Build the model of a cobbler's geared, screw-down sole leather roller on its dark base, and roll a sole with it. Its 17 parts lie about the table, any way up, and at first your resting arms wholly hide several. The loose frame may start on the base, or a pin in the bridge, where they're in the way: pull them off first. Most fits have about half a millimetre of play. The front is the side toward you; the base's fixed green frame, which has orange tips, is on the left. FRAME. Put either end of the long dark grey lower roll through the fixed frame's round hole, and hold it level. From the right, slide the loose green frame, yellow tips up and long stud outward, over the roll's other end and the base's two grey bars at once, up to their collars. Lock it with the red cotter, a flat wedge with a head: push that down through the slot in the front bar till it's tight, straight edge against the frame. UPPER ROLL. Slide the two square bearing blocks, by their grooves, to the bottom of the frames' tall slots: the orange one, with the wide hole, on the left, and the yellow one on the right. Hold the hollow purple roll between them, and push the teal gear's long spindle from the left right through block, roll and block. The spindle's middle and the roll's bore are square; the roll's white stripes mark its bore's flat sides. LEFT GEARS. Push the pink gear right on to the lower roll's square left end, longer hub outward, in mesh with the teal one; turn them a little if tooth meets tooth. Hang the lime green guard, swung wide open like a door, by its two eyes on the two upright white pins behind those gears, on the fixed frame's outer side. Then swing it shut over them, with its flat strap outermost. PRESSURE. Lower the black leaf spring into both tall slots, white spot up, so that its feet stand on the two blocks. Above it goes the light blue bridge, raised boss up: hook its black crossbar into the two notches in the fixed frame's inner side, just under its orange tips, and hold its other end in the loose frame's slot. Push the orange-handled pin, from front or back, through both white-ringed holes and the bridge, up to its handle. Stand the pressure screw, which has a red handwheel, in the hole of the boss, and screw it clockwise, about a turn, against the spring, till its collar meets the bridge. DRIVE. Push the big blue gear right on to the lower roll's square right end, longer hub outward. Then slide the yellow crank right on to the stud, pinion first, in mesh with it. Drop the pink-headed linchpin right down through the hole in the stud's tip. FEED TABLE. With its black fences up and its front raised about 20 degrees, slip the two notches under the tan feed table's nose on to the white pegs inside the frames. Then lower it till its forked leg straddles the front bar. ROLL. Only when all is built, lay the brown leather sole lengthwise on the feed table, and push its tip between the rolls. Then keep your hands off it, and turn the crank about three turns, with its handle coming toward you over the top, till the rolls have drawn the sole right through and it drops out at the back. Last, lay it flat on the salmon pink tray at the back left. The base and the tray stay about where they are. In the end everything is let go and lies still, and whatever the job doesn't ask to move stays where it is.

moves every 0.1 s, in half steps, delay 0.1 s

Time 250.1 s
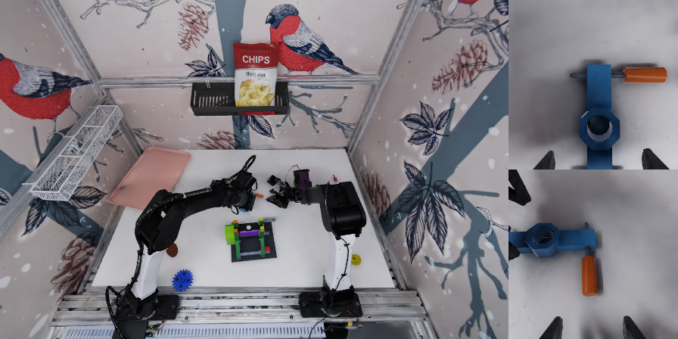C551 R518715391424558531537499593040 L494715383511589544595504469064

L504490497
L504490497
L501492498
L500494500
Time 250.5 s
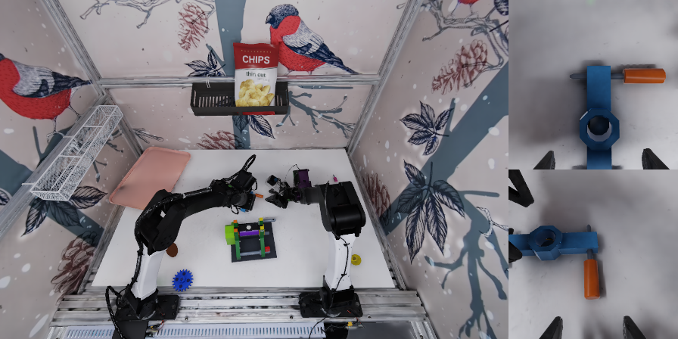C551 R517715391424557530536499593040 L494714383511589544595504469064

hold
L499504497
L499506497
L499506497
L499506497
L499506497
L499506497
L499504497
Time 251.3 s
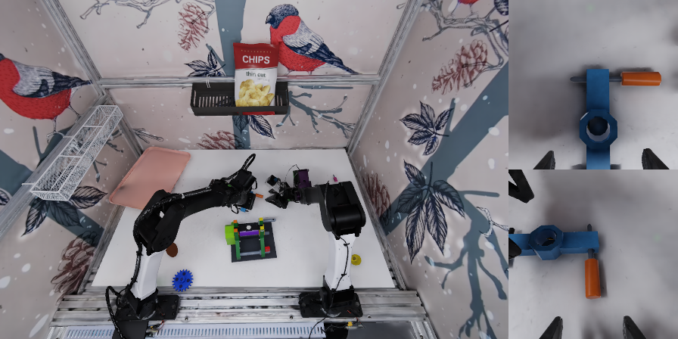C551 R517715391424557530536500593040 L495713383512588545595503469064

L499506497
L499506497
L499506497
L498504499
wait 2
L503516506
L505526512
L509530514
L509538514
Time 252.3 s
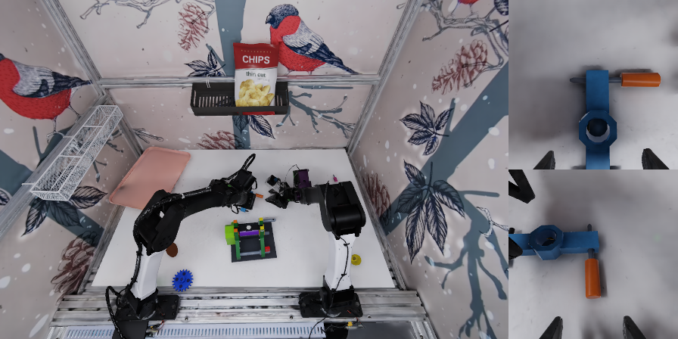C551 R517715391424557530536500593040 L495713384512588546595503469064

L508542515
L507536517
L508530520
L509522521
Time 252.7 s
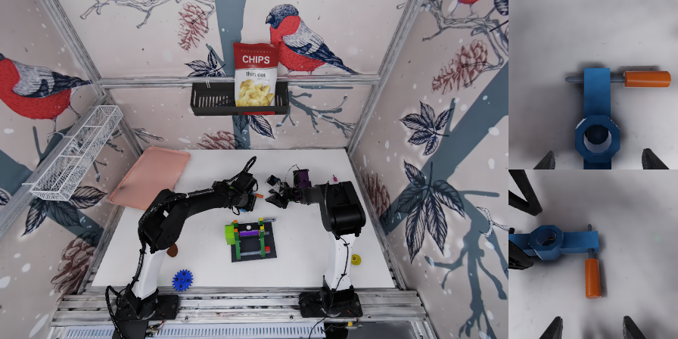C551 R517715391424557530536500593040 L495718384511589545595504469064

L508522523
L508524523
L506522519
L505518516
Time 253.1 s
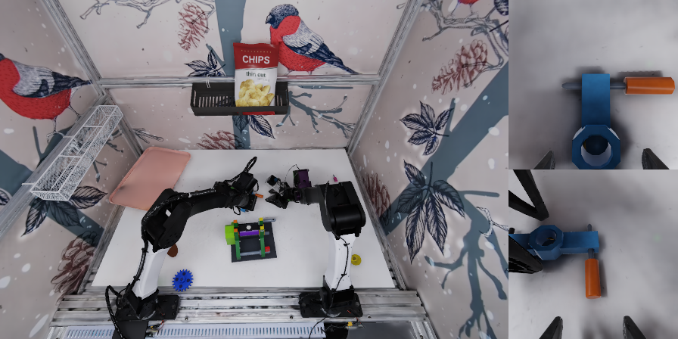C551 R517715391424557530536500593040 L496720386511589545595503469064

L504514514
L504512514
L502514513
L503514511500502500486
L503512508499502502486
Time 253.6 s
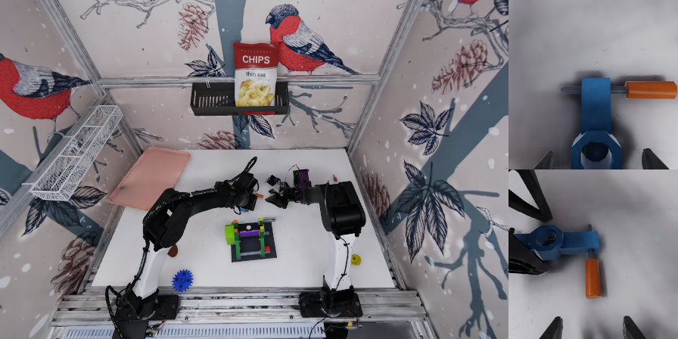C551 R517715391424557530536500593040 L496720387512588545595503469061

L503508504499502502492
L504502502
hold
hold
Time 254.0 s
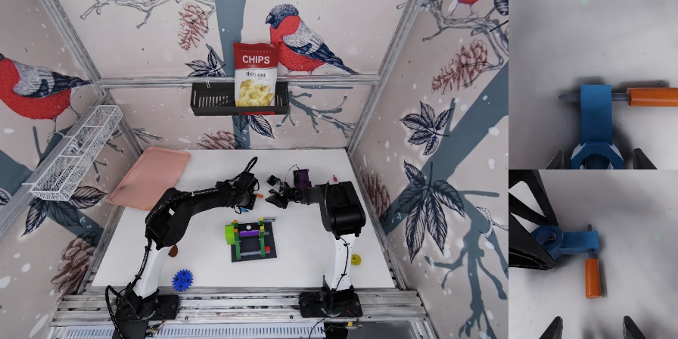C551 R517715391424557530536500593040 L497721388512588545595504468050

L499502497498500499490
L499502497498500499490
L497502496498500499494
hold
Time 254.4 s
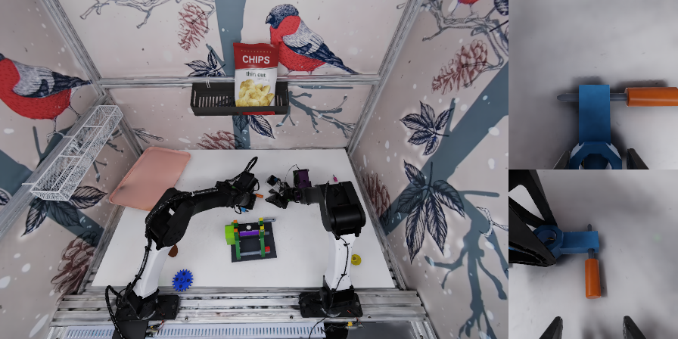C551 R517715391424557530536500593040 L497721388512588545595503468041

hold
L496502498
L496502498499500502460
L496502498499500502460
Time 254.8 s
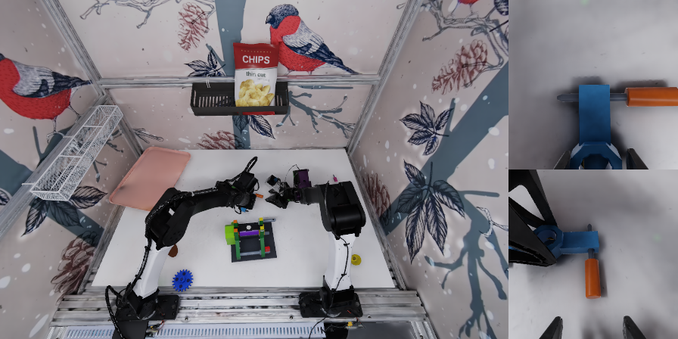C551 R517715391424557530536500593040 L497721388512589545595503468037

L496502498499500502468
L498502499499500502468
L498500499499500502468
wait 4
R489510508500496509500
R482520513499492515500
R478520516499490520500
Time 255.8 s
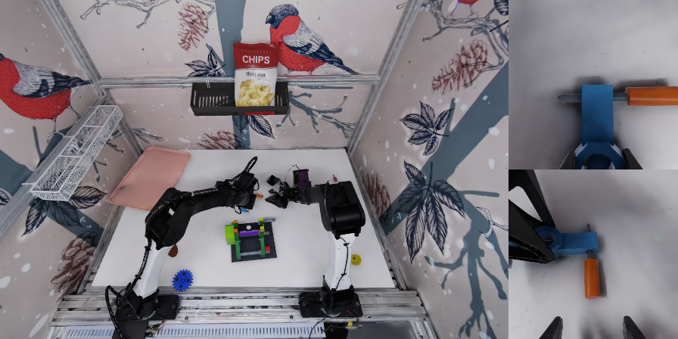C551 R517716392423557529536500593040 L497721387512589545595503468034

R475514509501492516500
R474498507502494513500
R474492507504496509500
R472496506503496508500
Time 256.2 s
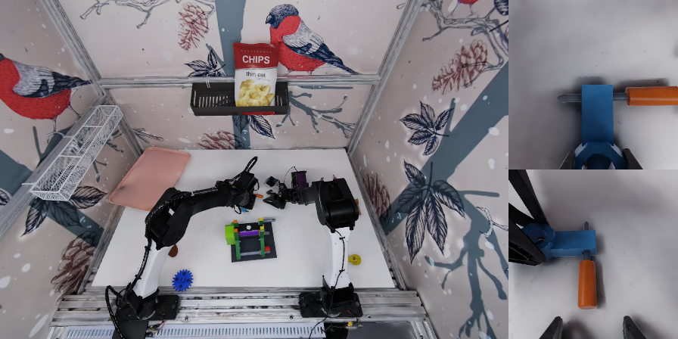C551 R514720393420553527533503594040 L497721387512589544595503468034

R473500504501496507500
R481500501500498504500
R483500502
R483504502
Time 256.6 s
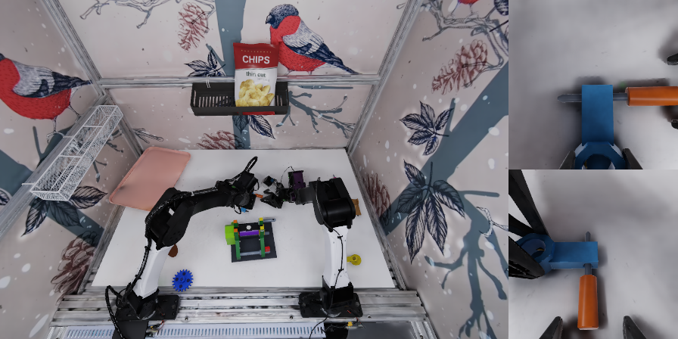C551 R511720394419552526532502595040 L497721387512589544595503468034

R487504502
R490504502
R496504500
R496504500
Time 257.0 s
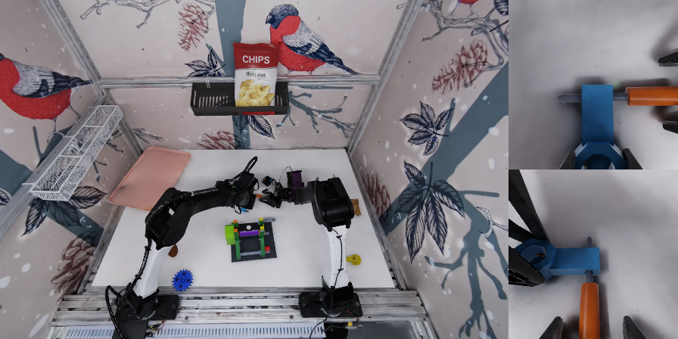C551 R510720394418551526531502595040 L497721387512589544595503468034

R496504500
R496504498499500502489
R496504498499500502489
R499504497499500502493
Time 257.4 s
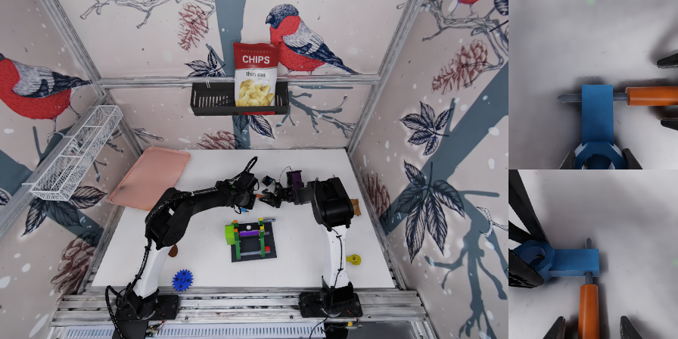C551 R509720395418551526532502595033 L497721387512589544595503468034

R499504497
R500504496
R500504496
R500504496498498499490
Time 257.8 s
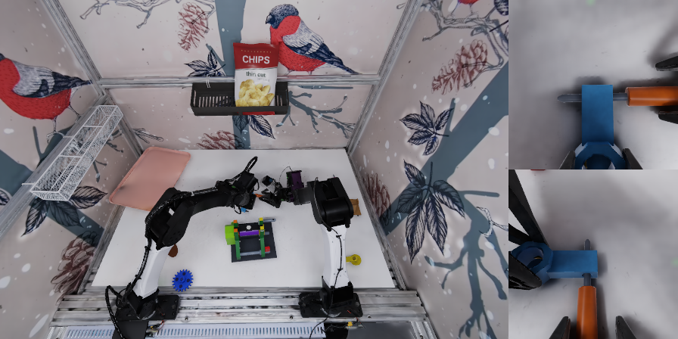C551 R509720395418550527532502595029 L497721387512589544595503468034

R500504496498498499490
R500504496498498499494
R500502496
R500502496
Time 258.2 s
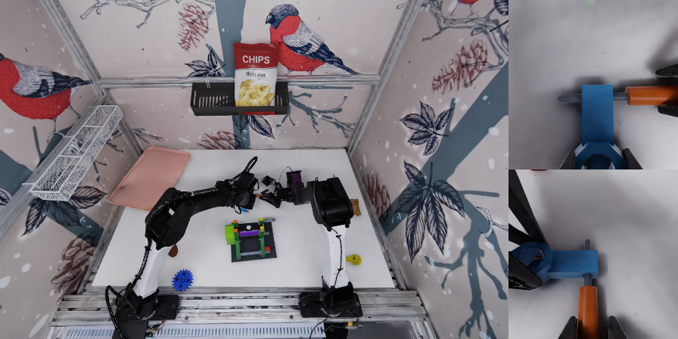C551 R509720395418550526532502595020 L497721387512589544595503468034

R500504496
R500502496498500499481
R502502496498500499481
R503502499498502499488
R503502499498502499488
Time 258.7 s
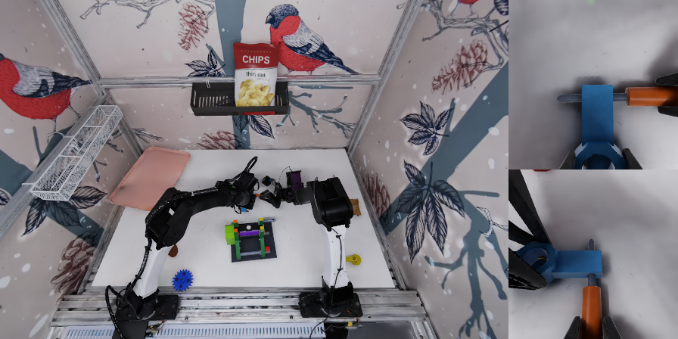C551 R509720394417550525531503595013 L497721388512589545595504468034

R503502499498502499488
R503502499
R503504499
R503502499
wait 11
R504502500
R509500500
R514500499
R516498495
R518498496
R521498495
R522498496
R522500496
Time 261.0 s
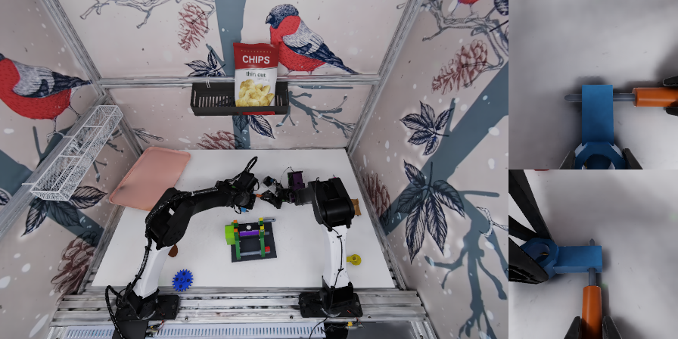C551 R510720394417550525531504595013 L497721388512589545595504468034

R525498495
R526500493
R526500493
R526500493
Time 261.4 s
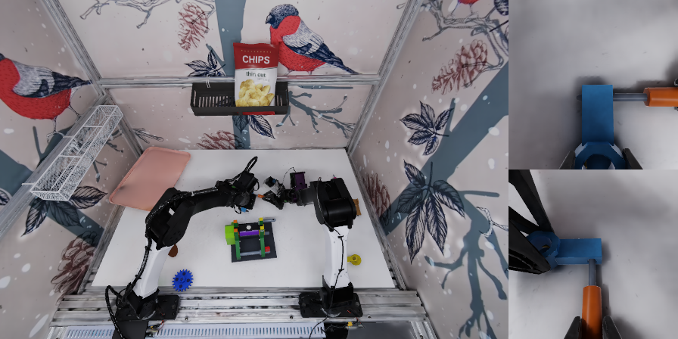C551 R513720393417550526531504595013 L497721388512589545595504468034

R525500495
R525500495
R526498493
R528498494
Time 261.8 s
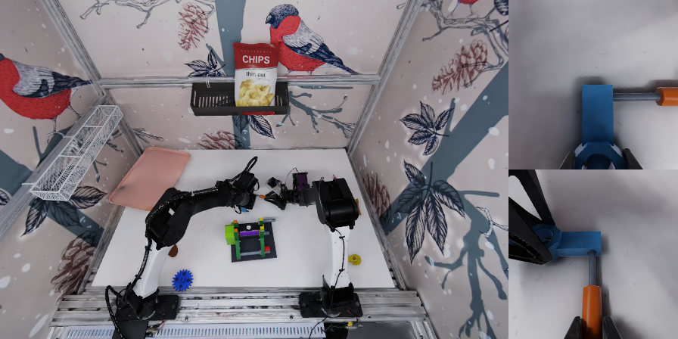C551 R515720392417550526531503595013 L497721388512589545595503468034

R526498493
R526498493
R526496493
R525496495
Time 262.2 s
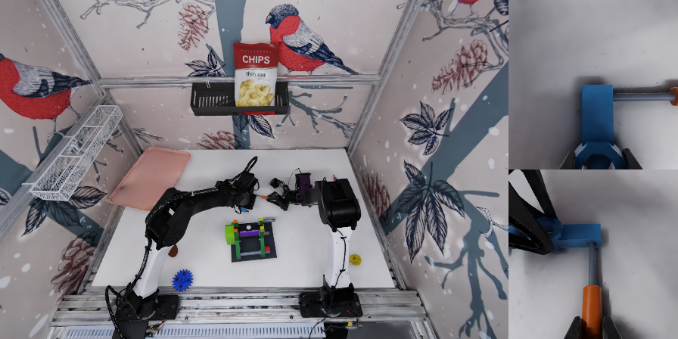C551 R518720391417550525531504595013 L497721388512589544595503468034

R520496497
R512496499
R509496500
R509496500
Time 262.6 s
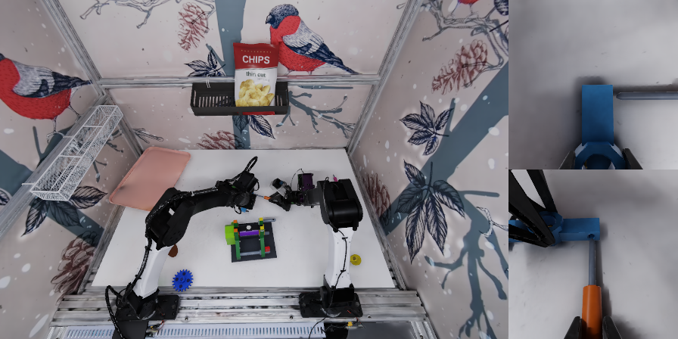C551 R519720390417550525532504595013 L497721387512589544595503468034

R509496500
R509496500
R506496501
R504496502
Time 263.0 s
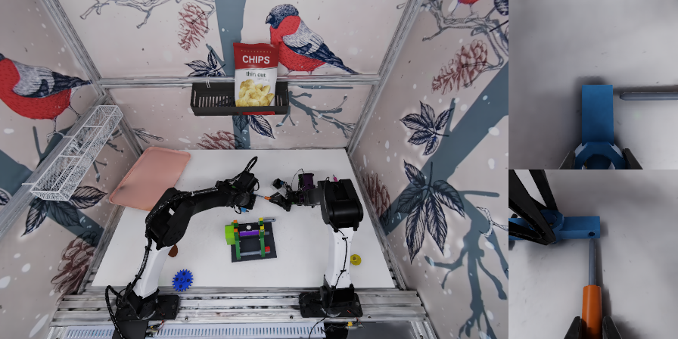C551 R520720390417550525531504595013 L497721387512589544595503468034

R501496503
R501496503
R500496504
R500496504
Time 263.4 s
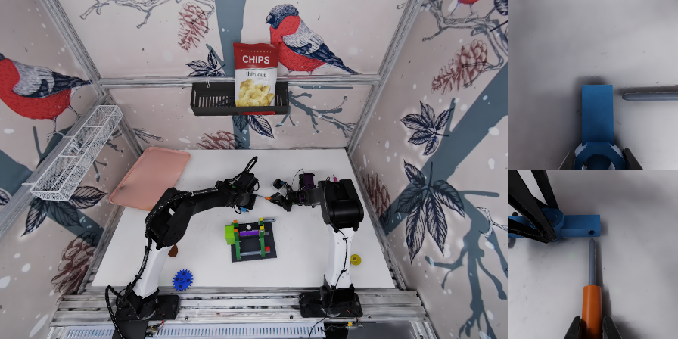C551 R521720390417551525531504595013 L497721387512589544595503468034

R498496504
R498496504
R498496504
R499496502
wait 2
R510472498
R519444494 L500500500
R532402487497502496490
R536364483497502496490
R535342464492502494490
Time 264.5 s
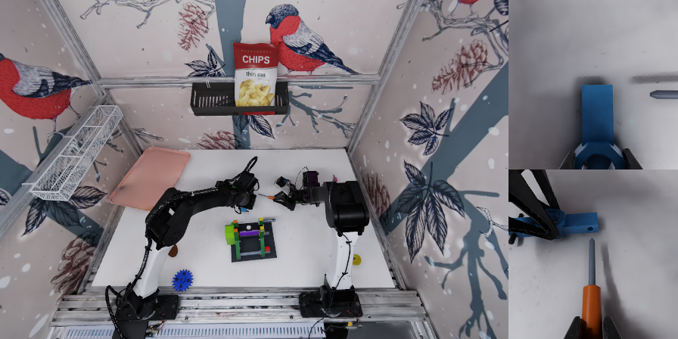C551 R525714388420554525535508594013 L497721387512589544595503468034

R534336452487504491490
R532348426479504489490
R530360405473504488490
R519384379461504484490
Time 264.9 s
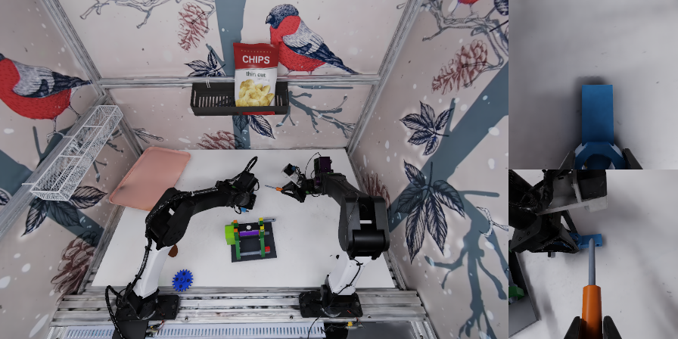C551 R532690382425560526540510591013 L497721387512589544595503468034

R506400361453506482490
R489434345442510474490
R476462336432512466490
R471496345429518455490
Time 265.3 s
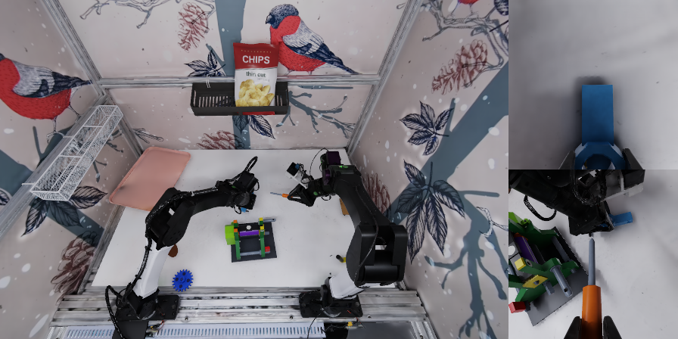C551 R534676362434573515545523586013 L497721387512589544595503468034

R479516360431524447490
R491532380441532437490
R500536394451536429490
R508542412468540424490
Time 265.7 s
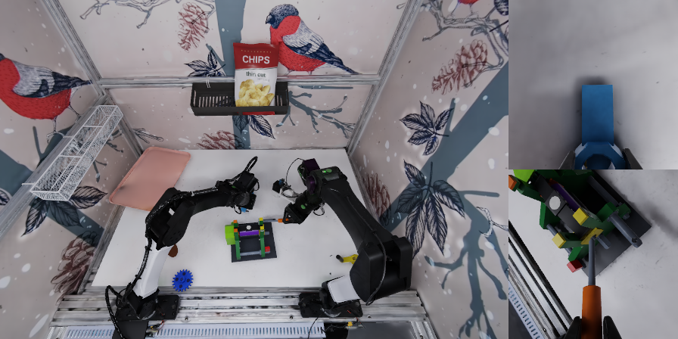C551 R529679339457590491559535573013 L497721387512589544595503468034

R514548422481544420490
R518550440501546417490 L501470498
R517548455519546417490 L499438497
R512544473539546426490 L501388489500508500490
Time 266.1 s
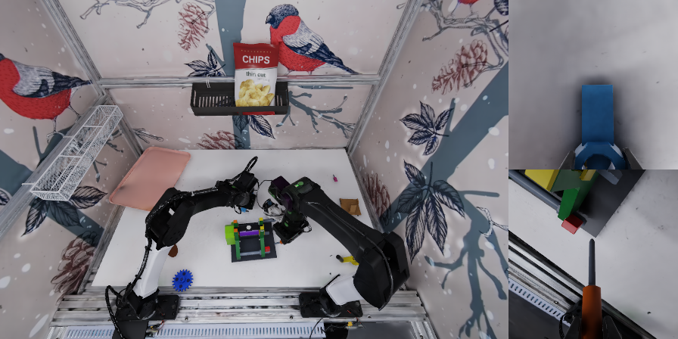C551 R530688324495599484577514562013 L497721387511589544595504468034

R507542486554546431490 L509340482500516500490
R499534497572542445490 L521310457501544498490
R489524508585538459490 L528302429502568496490
R477514513595530478490 L523330397498588499490
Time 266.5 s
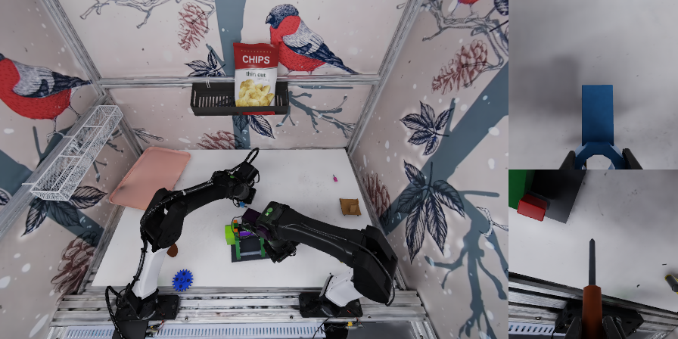C551 R531694318530595505582472550013 L496706385512591540591506460034

R468506517600526494490 L522358376495598502490
R456498515602518513490 L524388365496604500490
R449490511602510525490 L522402360497608496490
R439482504598502541490 L526422348501608489490
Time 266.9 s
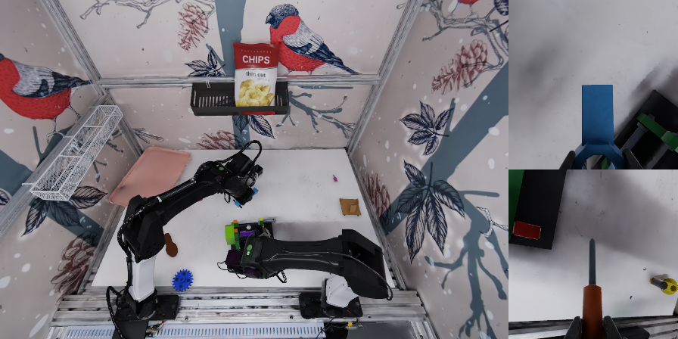C551 R528696316538582543581448528013 L498687369525592529566506425034

R435478499593496551490 L529442339501608485490
R436474493578492557490 L527474358486588479490
R438472490568490559490 L528492391470568475490
R445474489553490553490 L523508435467542478490
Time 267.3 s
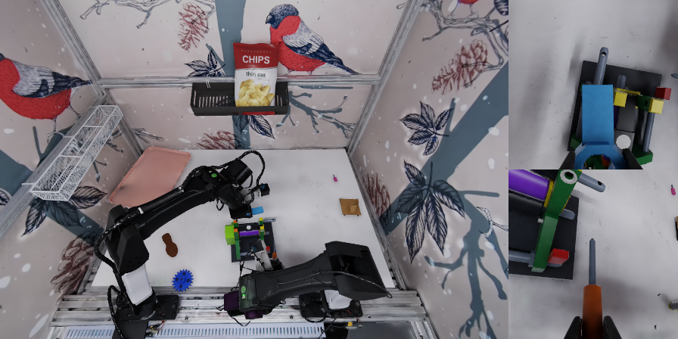C551 R521693313521564574588455513013 L501682347537592510525500403034

R451478490542488545490 L515522463467524480490
R466484496528492533490 L512518477476514485490
R475488500518496521490 L512508481484510487490
R481492501511498513490 L513492484490508488490
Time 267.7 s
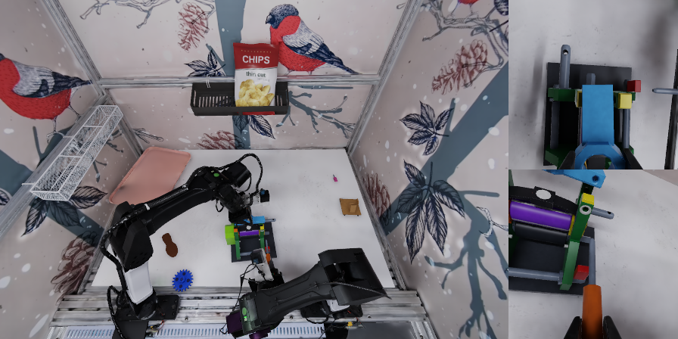C551 R516691311507552585595470511013 L502685342542591494515487402034

R484494501510496507490 L512490486492506489490
R485494499508496506490 L511492488494506490490
R485496499507496504490 L511492488494506490490
R488496498505496503490 L509494491495504493490
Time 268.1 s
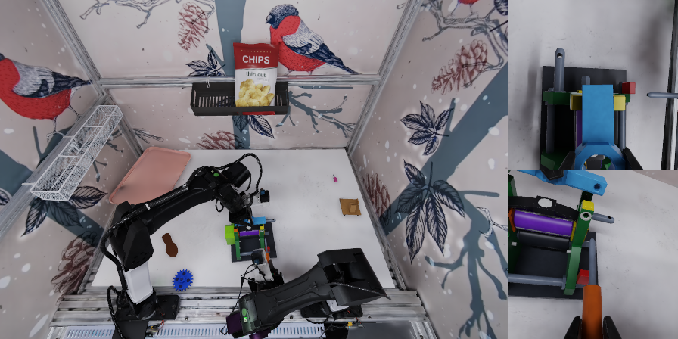C551 R515690312506550586596473510013 L502685341544590492513484402034

R489498499 L506494494498502495490
R492496498 L503496499
R494498499
R496498498 L503496504
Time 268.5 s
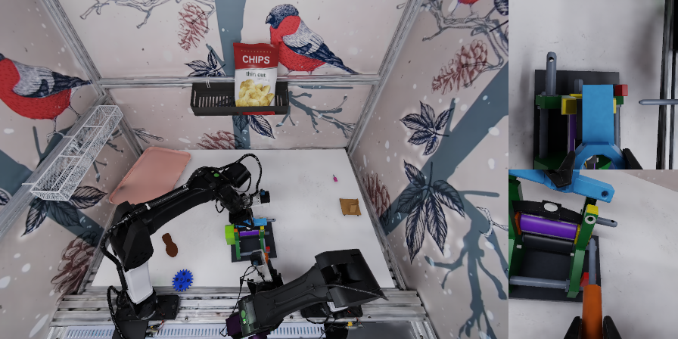C551 R514690312504548588596473511013 L503685340545588489511482402034

L503496504
L501496503
L501496503
hold
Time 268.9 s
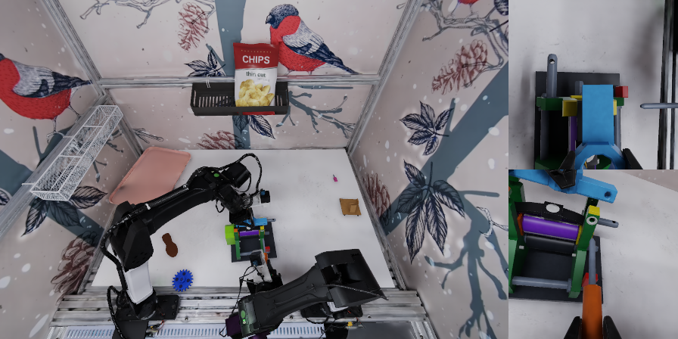C551 R514690312503548587596474511013 L503685340546588489511482402034

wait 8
L503500499
L505504498
L505506498
L503510499
L501514498
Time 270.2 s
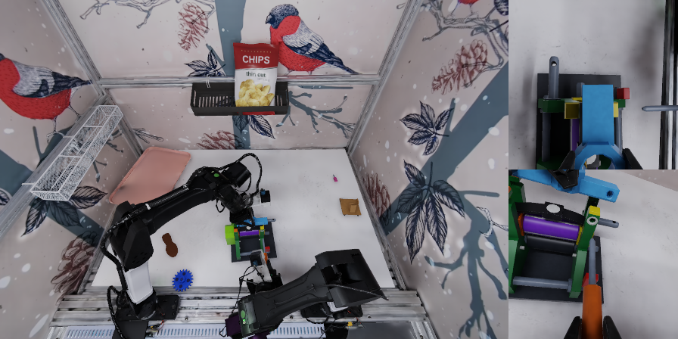C551 R514690312503548587596474511013 L504685341547588490511483402034

L501514498
L501510498
L501510498
L501508498
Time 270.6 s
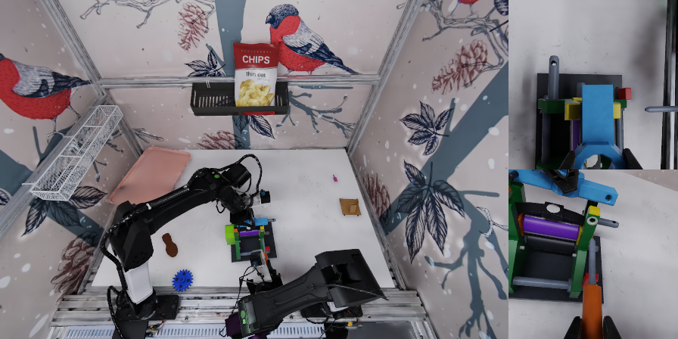C551 R514690312503548587596474511013 L504686341547588490511483402034

L499508497
L499506497
L499506497
L499504497
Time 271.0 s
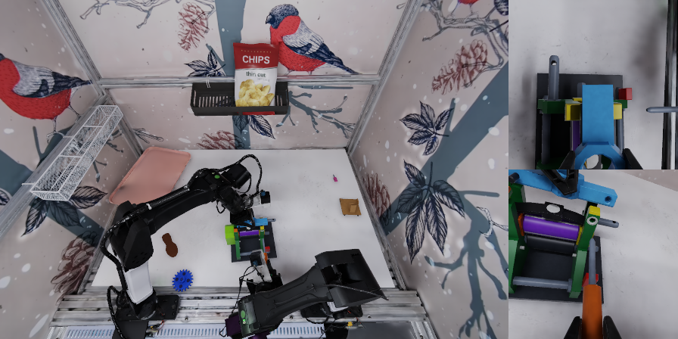C551 R514690312503548587596474511013 L504686341547588490511483402034

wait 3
L501500503
L498500508499500497490
L497500510
L499500511
L498504508
L498506508
L502510505510502498490
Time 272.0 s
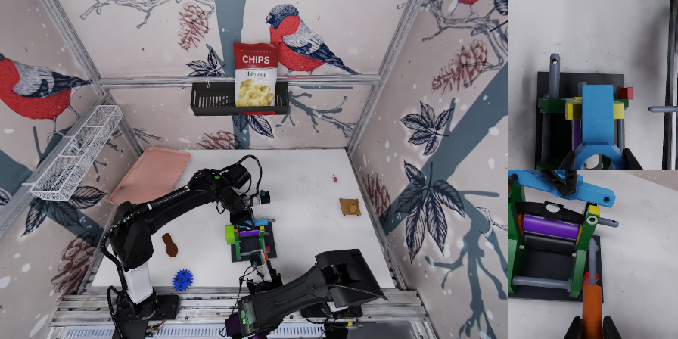C551 R514690312504549587596474511013 L504687341546588490512483402034

L502512501520502501490
L503512499533502502490
L503506504544500503490
L503510504532500503490
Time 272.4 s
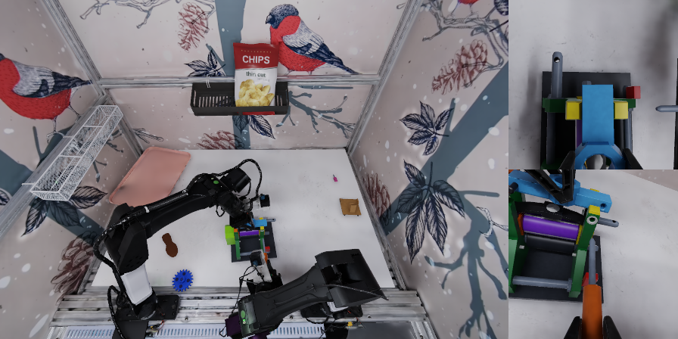C551 R514690312504549587596474511013 L503689341546589499511493401034

L505512503517500502490
L505512503506500501490
L504510502
L502506501
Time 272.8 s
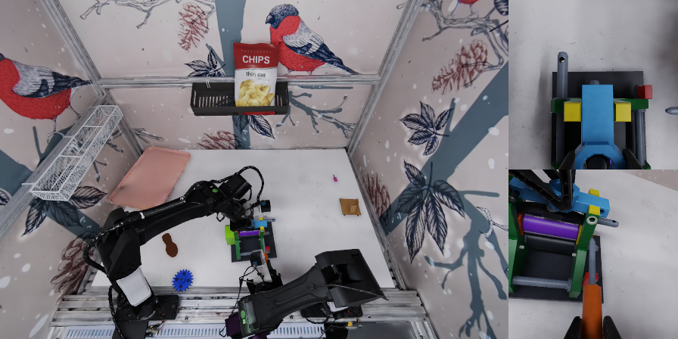C551 R514690312504549587596474511013 L503691341545589507511503401034

L504502502
hold
hold
hold
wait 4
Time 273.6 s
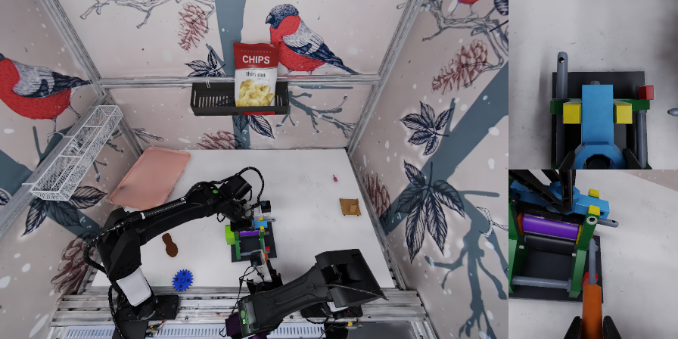C551 R514690312504549587596474511013 L504691341545589508511503401034

L500502500
L498504499499498502490
L495504502
L490504502
L488504501
L487504500
L485500499
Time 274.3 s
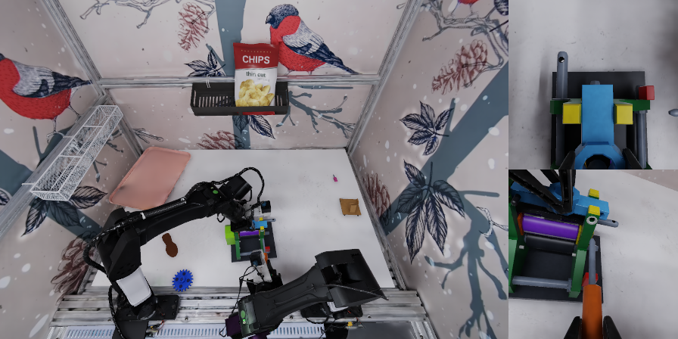C551 R514690312504549587596474511013 L504692341545589508511503401034

L483498498
L481496497
L479494498
L481494497
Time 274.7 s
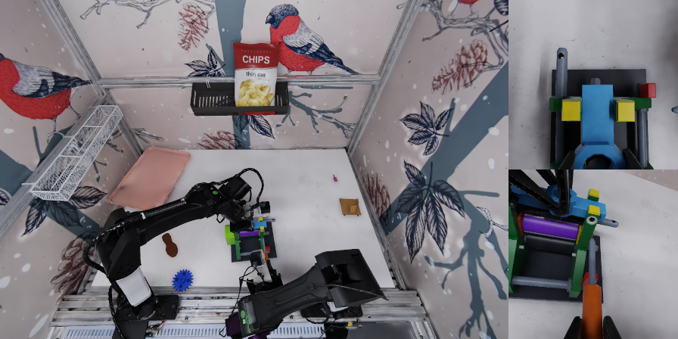C551 R514690312504549587596474511013 L503692341544589508512503401034

L483494498
L486496497
L486496497
L486496497
L486496497
L488496498
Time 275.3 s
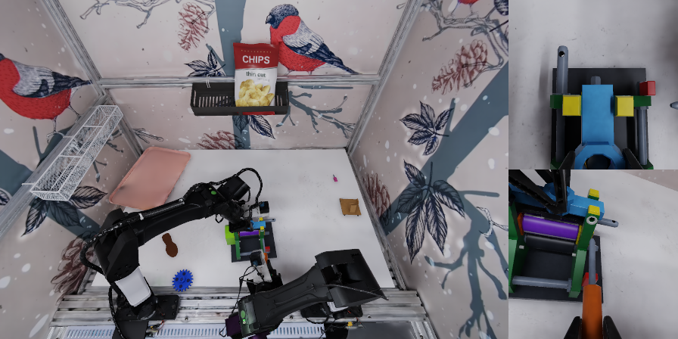C551 R514690312504549587596474511013 L502692341545589509512504401034

L492498498
L496498498
hold
hold
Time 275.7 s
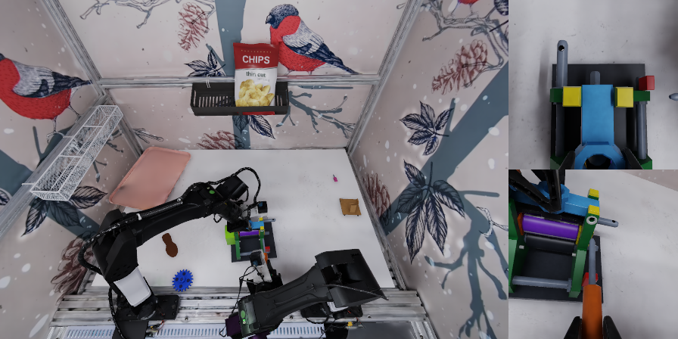C551 R514690312504549587596474511013 L501692341544589508512503401034

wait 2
R502502510
R501502519
R501504523
R499504527
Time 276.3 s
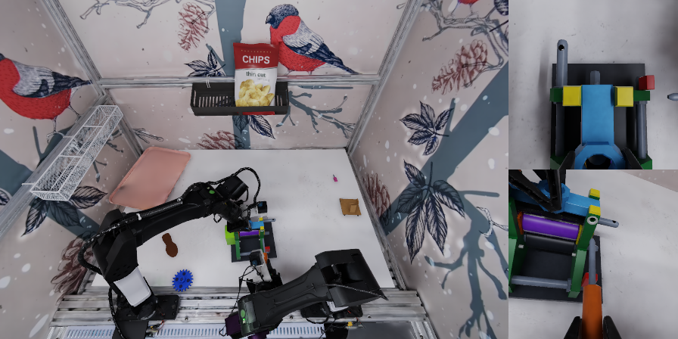C551 R514690312504549587595472511013 L501692341544589508512503401034

R498500526
R497498523502500505490
R495496522503498506490
R495496522506498506490
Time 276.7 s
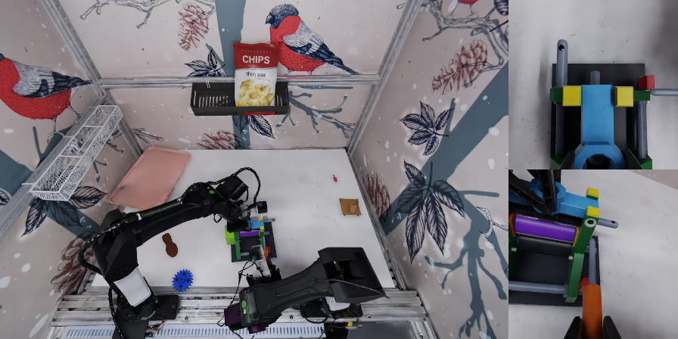C551 R514691315506550586595471510013 L501692341544589508512503401034

R496496520506498506490
R496494516506498506490
R496494512505498507490
R497494510505498507490
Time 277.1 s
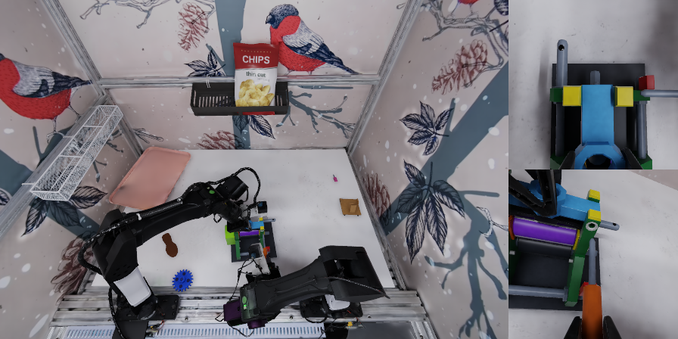C551 R513691316506551586595471511013 L501692341544589508512503401034

R499494511505498507490
R499492511505500507490
R500494509505500507490
R497496505504500505490
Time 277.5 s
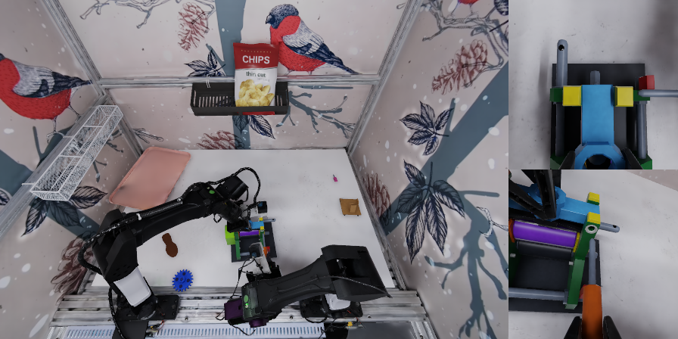C551 R513691317505550587595472511013 L501692341544589508512503401034

hold
hold
hold
hold
